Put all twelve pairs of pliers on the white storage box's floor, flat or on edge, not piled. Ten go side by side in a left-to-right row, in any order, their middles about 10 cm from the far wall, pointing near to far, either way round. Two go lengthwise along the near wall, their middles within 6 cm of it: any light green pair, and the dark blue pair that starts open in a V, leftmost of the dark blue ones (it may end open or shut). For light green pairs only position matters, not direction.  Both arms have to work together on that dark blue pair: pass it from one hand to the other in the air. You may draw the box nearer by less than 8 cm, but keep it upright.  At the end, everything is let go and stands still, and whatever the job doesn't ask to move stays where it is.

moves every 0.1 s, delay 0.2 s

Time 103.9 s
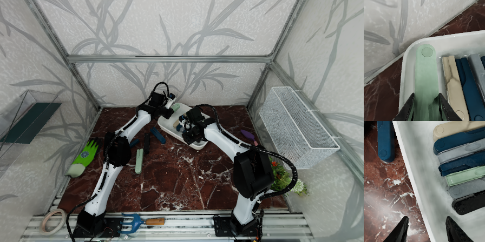C550 R509673363473589536579500561046 L482675418544566561578506438030

R498491498503497503500 L499509502
R499492499502498502500 L500509502
R499494501 L500507501
R500498501 L501502500
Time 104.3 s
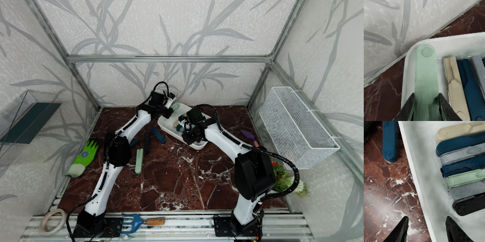C550 R509671363470588537577500563046 L482676418542566562579507439030

L500497500
L500496501
L500496501
L500496501
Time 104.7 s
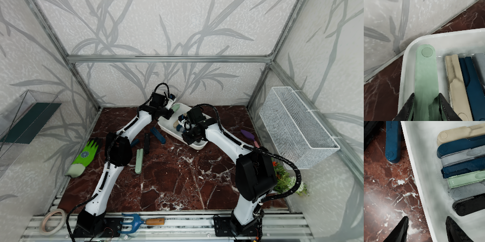C550 R509671363469588536577500564046 L482677418542567562579507439030

L500496501
L500496501
L500497500
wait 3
L507511497503500502500
L512519495504500505500
L516523493505501506500
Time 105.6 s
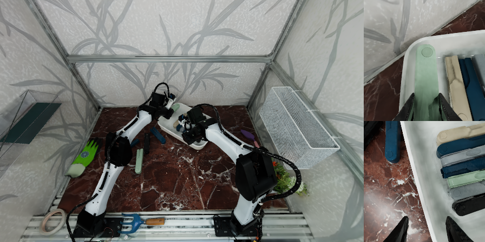C550 R509671363469588537577500564046 L482677419542566562579507439030

L516507497508501505500
L512500502509501502500
L506499505507500501500
L503499505506499500500
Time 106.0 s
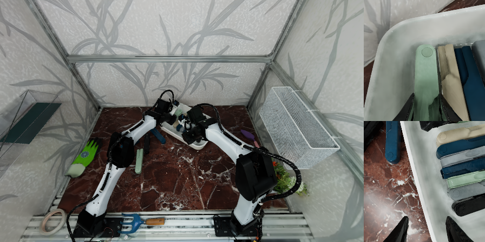C550 R509670363469588537577500564046 L487687415539569561578511438030

L502500504505499500500
L500503503503499501500
L500505501
L501506501
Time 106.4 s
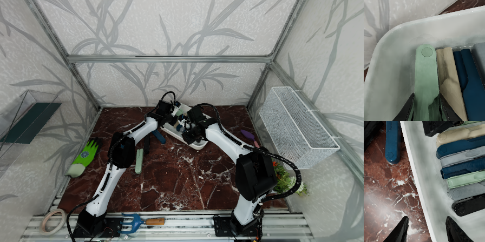C550 R509670363469588537577500564046 L488688416538567564578514439029

L501506501
L502507499
L502506498
L502507498498501497500
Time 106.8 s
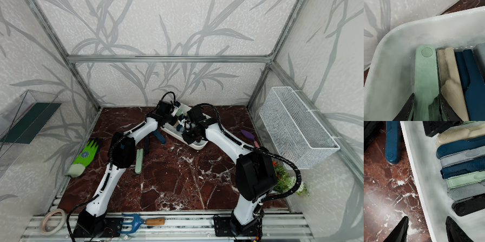C550 R509670363469588537577500564046 L488688416538566565579515440029

L503507497494501493500
L503507497492501489500
L504507496490501487500
L503507497491501490500
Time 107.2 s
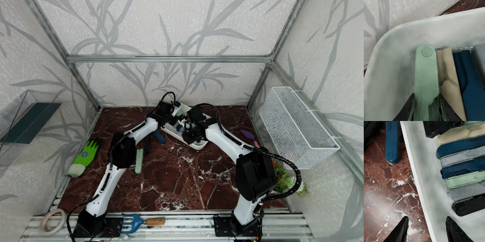C550 R509670363469588537577500564046 L489688416540566564579512439029

L501507498493501493500
L501508498495501496500
L500510498496501498500
L499510499497500499500
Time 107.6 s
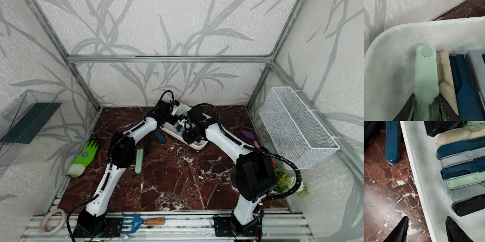C550 R509670363469588537577500564046 L490688415545565561579502439029

L499509500
L498508500
L497508500
L497508499
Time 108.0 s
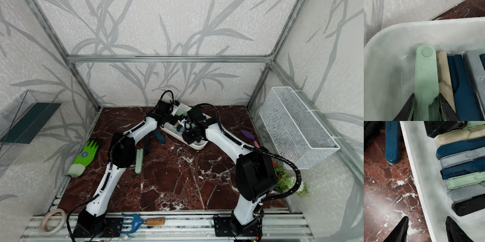C550 R509670363469588537577500564046 L491688415547565560579499439029

L497508499
L497508499
L497508499
L498507499
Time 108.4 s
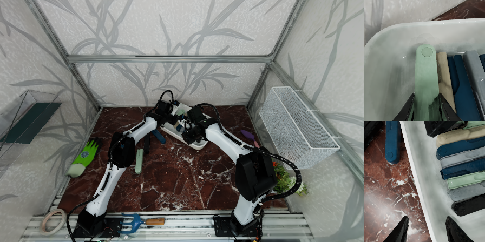C550 R509670363469588537577500564046 L491688415547565560579498439029

L498507499
L498507499
L498507499
L498507499
L498507498
L498507498
L498507498
L498507498
L498506498
L498506498
L499506498
L498506498
L496503500503501506500
L494500502507501512500
L494502501506501512500
L494503500504500510500
L498504496501500505500
L502505494498501501500
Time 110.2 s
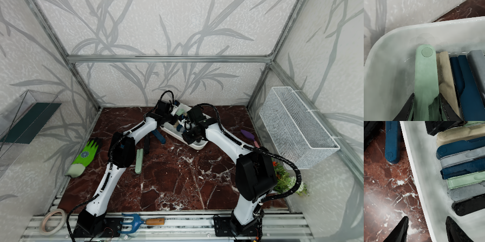C550 R509670363469588537577500564046 L490688417544564563579506438029

L505502493
L510484499502502497500
L510480500503502497500
L510481500503502497500
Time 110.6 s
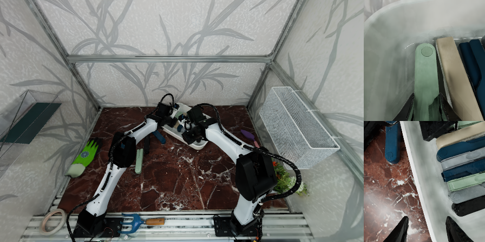C550 R509670363469588537577500564046 L487694415540569561579508440030

L510480500503502497500
L510480500503502497500
L509481500503502497500
L507481501503502497500
L506481502503502497500
L506482502503501497500
L505482503503501498500
L504482503504501498500
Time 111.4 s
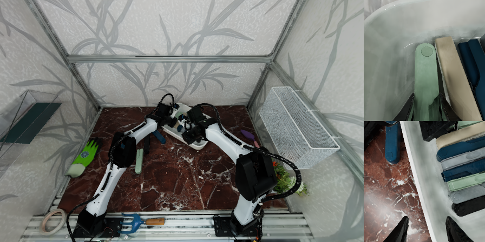C550 R509670363469588537577500564046 L487694415540569560579507439030

L504483504504501498500
L503484504505500498500
L503484504505500498500
L503484504504500498500
